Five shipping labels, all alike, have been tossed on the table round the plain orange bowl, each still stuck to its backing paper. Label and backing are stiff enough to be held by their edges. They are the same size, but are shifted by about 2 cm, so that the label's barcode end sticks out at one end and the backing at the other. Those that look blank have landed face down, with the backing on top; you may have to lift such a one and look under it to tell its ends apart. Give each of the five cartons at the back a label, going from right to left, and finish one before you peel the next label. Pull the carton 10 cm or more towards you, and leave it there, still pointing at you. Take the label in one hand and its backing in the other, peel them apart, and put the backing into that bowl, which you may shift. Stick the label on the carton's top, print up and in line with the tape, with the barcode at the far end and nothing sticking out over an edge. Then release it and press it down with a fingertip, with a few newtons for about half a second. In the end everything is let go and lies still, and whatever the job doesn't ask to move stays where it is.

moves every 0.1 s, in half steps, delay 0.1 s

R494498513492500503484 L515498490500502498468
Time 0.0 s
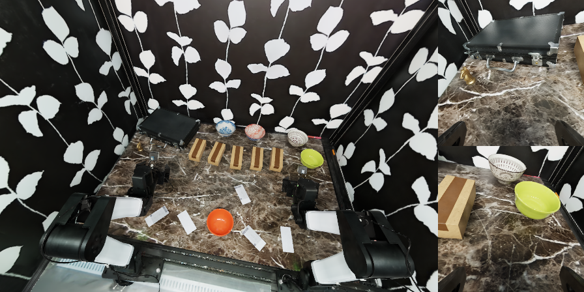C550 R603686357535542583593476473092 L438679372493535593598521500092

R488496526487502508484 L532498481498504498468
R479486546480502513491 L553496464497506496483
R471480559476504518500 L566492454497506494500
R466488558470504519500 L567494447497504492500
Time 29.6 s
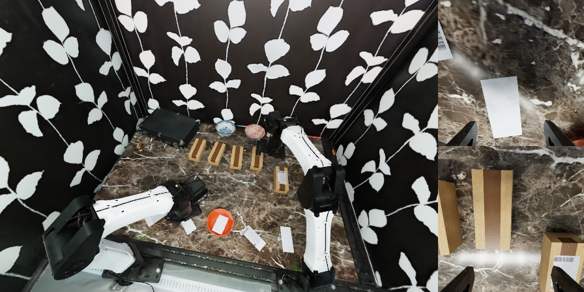C550 R565678383500598520598503483075 L477695317499600510585495552069

R476528530501504494500 L492508477478486499500
R485528520501506496500 L492514477482490501500
R494528517501506496500 L493520479484494502500
R496528515503506495500 L493522479486496502500
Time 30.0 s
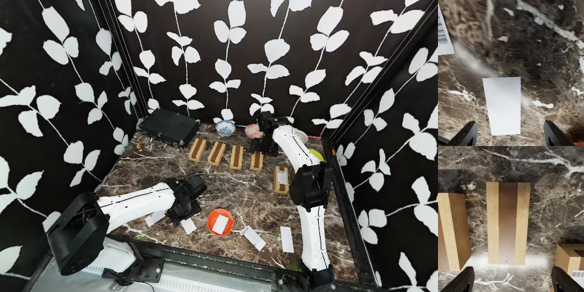C550 R561680386501598521598502482075 L477695317500600505583497556069

R495530519503504495500 L493524481488496502500
R493530521505504495500 L493524483490496501500
R493530519505504495500 L491526481490496503500
R497524519505502495500 L488528477490496503500
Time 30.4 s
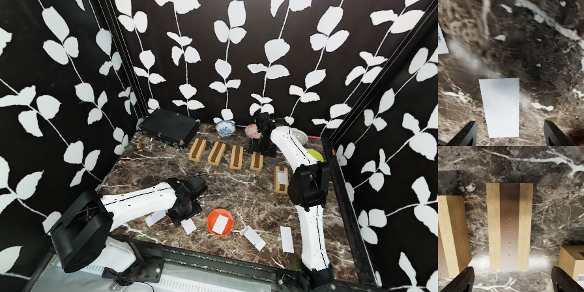C550 R560682387503598521598502481075 L478696317501600505582497556069

R500520514503502495500 L487530478490498503500
R502520512 L487526478490498503500
R503520510 L489522479490498503500
R501518510 L489518479490498503500
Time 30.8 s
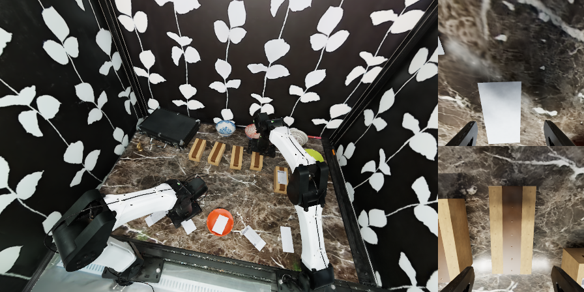C550 R560683388503598522598501480075 L478698317501600505582497557069

R501516510 L487516480488498504500
R501514510 L487516478488498504500
R501510508 L487516478488498504500
R501504504 L487514480490498503500
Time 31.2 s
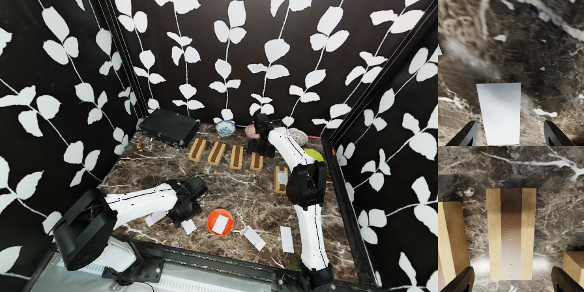C550 R560685389505597522598500480075 L477699316500600503582498557069

L492508485492498503500
L495502491
L497500494
L497500496
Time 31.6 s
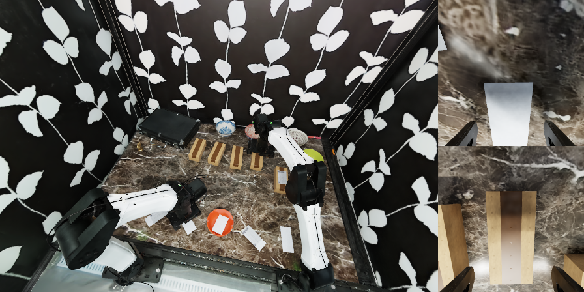C550 R560685390505597523598500480075 L476701315500600501582500558069

hold
hold
hold
hold
R498520498 L500510502502500500485
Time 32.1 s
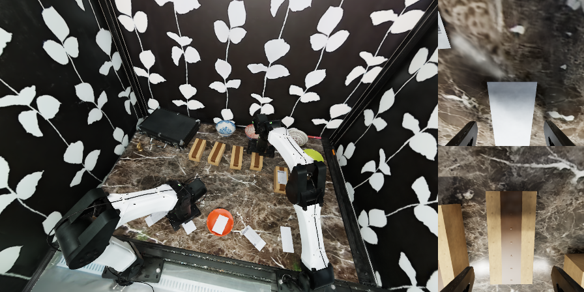C550 R560685390505597523598500480075 L476701314499600500581501558069

R496542499 L500520502502500500485
R497570496 L500522502502500500492
R496580501 L503516504
R497550509507498503500 L505510507
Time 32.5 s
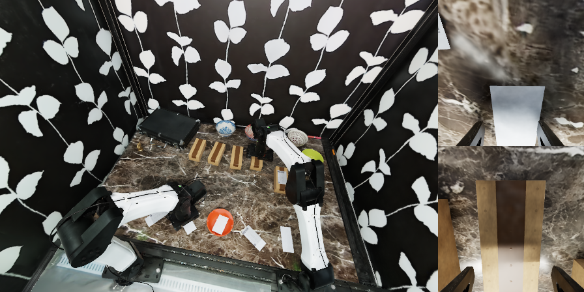C550 R560696387506598519598498480075 L475702313498600499581502558055

R494518517509498503500 L505510507
R495498519510500502500 L505510507
R496492513507500503474 L505510507504500497473
R499490506504498501474 L505510507504500497473
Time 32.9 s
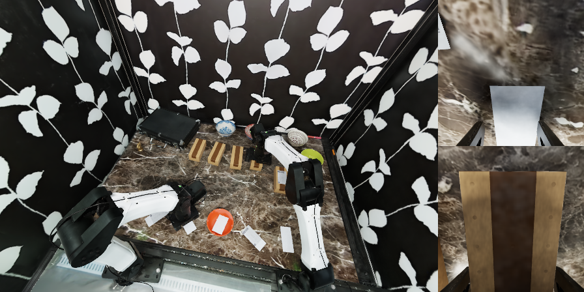C550 R560699388505597522598499480069 L476702314498600499581502558048

R498488488502498502486 L500508502502500500486
R498488472502496502493 L500506502502500500488
R495486442500494502493 L500490502502500500488
R494486418498492500493 L500476502502500500488
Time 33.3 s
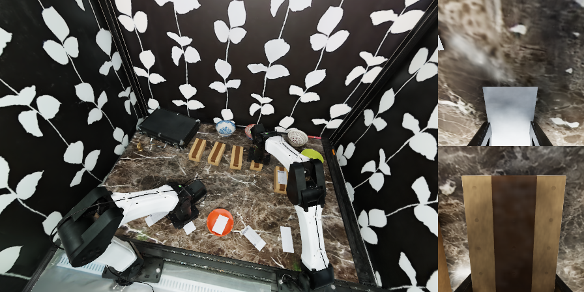C550 R560699387505597524598500480057 L476703314499600500581501558040

R492486422498494500490 L500470502
R490484423500492502490 L500460502506506497490
R492484422502494502490 L505450507513512492490
R493482430502494502490 L508448511517514489490
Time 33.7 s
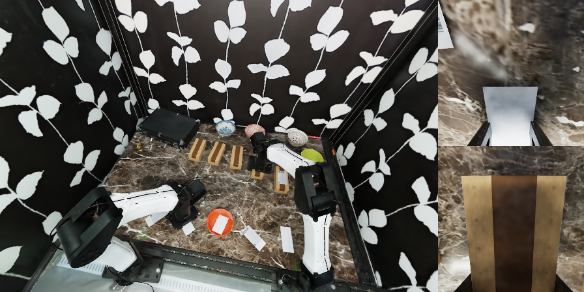C550 R559699372505597522599499484057 L475701313499600499582501558040

R493482426502494502490 L510440515524520486490
R491482427505494503490 L511438517526526488490
R496482432505496503490 L508442513527528490490
R496482458 L511440517531532489490
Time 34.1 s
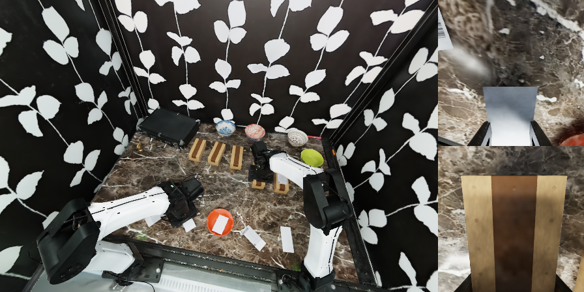C550 R558699361504598521599498487057 L477694315506599508585490552040

R496482488507500503490 L513436522534536487490
R497482507507500503517 L518432528538540484490
R500482510507500503517 L525428535542542484490
R500450510505500503513 L530436536540542484490
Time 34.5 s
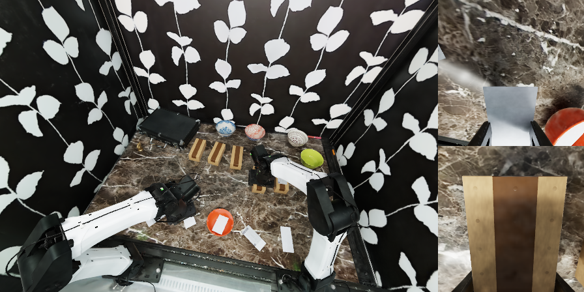C550 R558699357504598521599498488072 L479685317517596521591476535040

R500422512 L534442539540538484490
R500404512505500503500 L534446539536534484490
R499406504504498514488 L539442543540536482490
R499418492502496524488 L545438546541538480490
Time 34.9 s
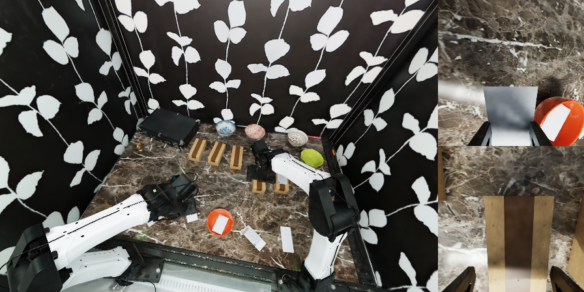C550 R557691360503597523599500488070 L482680321525592529593469518040

R489424481497494537493 L554434550545542475490
R483422482497492547500 L559432554546544473490
R467418481500488553500 L563432553548546470490
R452418477500486557500 L564430551550546468490
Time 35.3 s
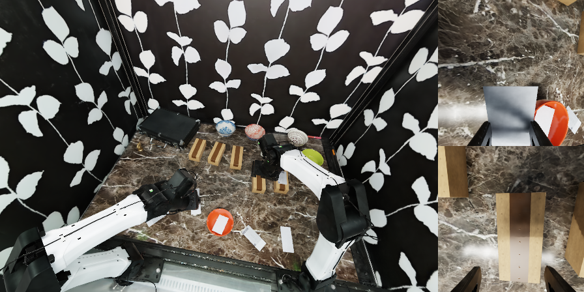C550 R556683359489597522598514487061 L487676327537585537592461498040

R441422473501486559500 L568430548552548468490
R437428469501486559500 L568428548554548468490
R434436467501486561500 L568428546554548468490
R434444464501486561500 L567432544554548468490
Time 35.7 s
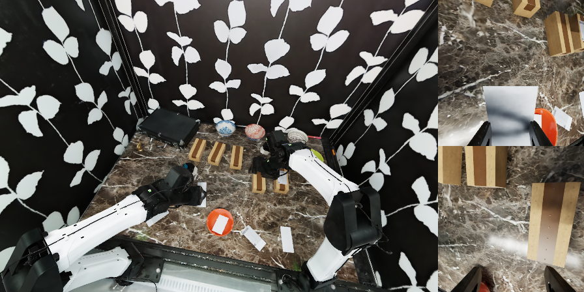C550 R549674356464591521592538491061 L494672332554574542584453474040

R436450467501488561500 L567436540554548468490
R437450473501490562500 L564434537556548467490
R440448477504490564500 L564430535557548465490
R442446480506492564500 L561428531559550465490
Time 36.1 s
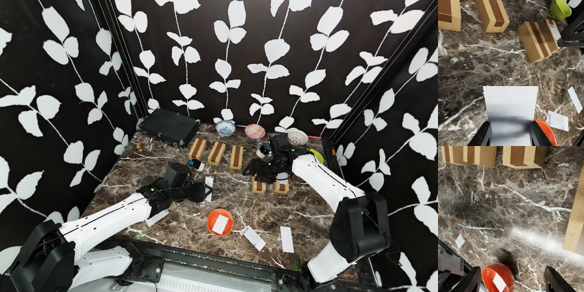C550 R539672350439577516578563493061 L501670338570559540571451449040

R447444484506490566500 L559426527561550464490
R452442487508490566500 L556426522561550464490
R456442490508490566500 L553426516561550464490
R462442490510490563500 L548428511561548464490
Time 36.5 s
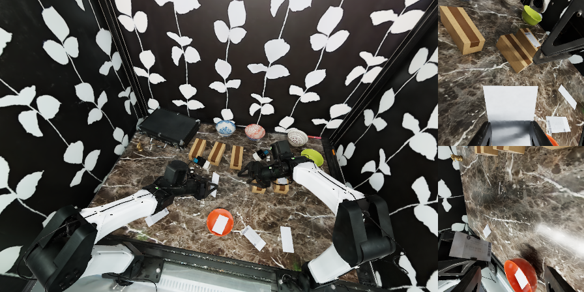C550 R532670347420559513559581492061 L507669342583544533553453429040

R471442494510492551500 L537430506552538470490
R477440495511492549500 L533432503552536470490
R479438497512492551500 L531432501552538470490
R485446496511492545500 L526442500546532473490
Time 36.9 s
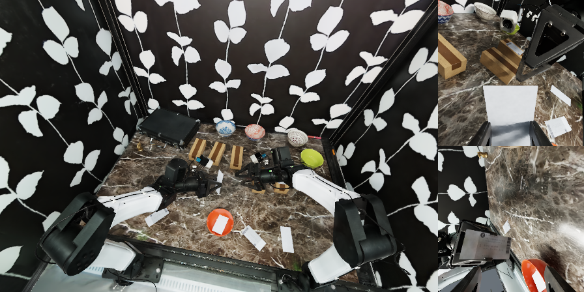C550 R528668346410541512540591492061 L511666343592530526537460416040

R487446496511490549500 L524444498548536472490
R488444498512488555500 L524440496554540470490
R491450497511488559500 L522442497560544467490
R493456497511486561500 L521440495562544466490
